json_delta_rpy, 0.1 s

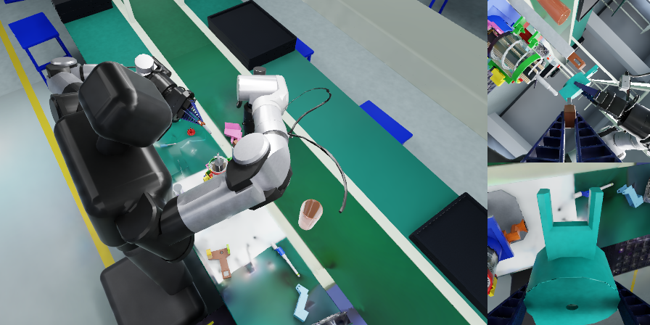R 332 -134 369, -17 -27 -95, -9 -95 29, 82. L 298 158 349, 30 -92 -26, 71 2 71, 12. Camera 26 -536 1228, 29 45 -84, 83 -55 0

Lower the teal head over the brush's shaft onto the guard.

{"right": {"position": {"x": -4.2, "y": 13.9, "z": 2.6}, "rotation": {"roll": 1.4, "pitch": 0.7, "yaw": 0.8}, "grip": 0.64}, "left": {"position": {"x": -3.6, "y": 1.2, "z": 1.3}, "rotation": {"roll": 0.1, "pitch": -2.7, "yaw": -0.2}, "grip": 0.00}}
